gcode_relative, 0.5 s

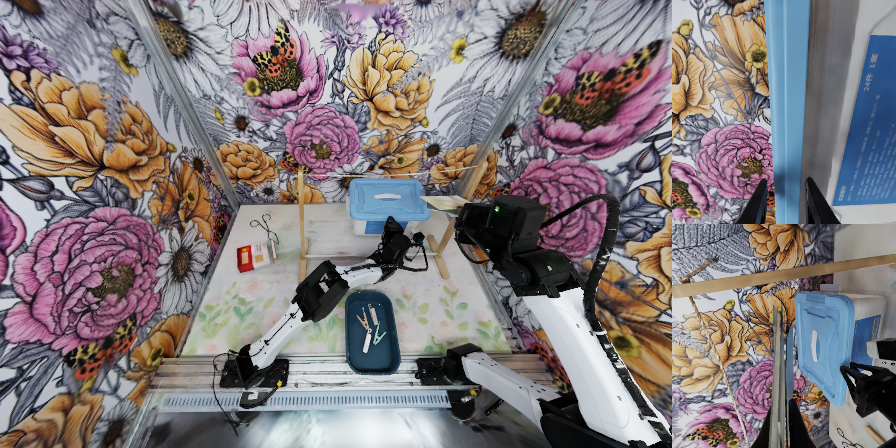R 321 -284 394, 93 -9 -36, -35 9 -93, 8. L 473 -162 178, 100 -9 -1, -1 -2 -100, 28. Camera -67 58 795, 65 -1 -76, -1 -100 0

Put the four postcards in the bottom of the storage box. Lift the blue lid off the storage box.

T1 G91 G1 X0.0 Y0.0 Z0.0 A0.0 B0.0 C0.0 S0.0
T2 G91 G1 X7.4 Y-0.8 Z0.9 A0.1 B-0.2 C0.0 S29.7
